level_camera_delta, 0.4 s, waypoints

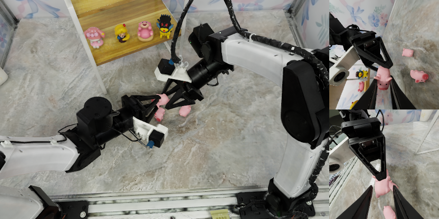R 5 583 322, -75 56 -35, -29 20 94, 42. L -26 574 308, 77 23 60, -7 96 -28, 28. Camera 701, 0 89 45, 100 0 0

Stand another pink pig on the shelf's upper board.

R521486502500500500501 L499504500499500502497
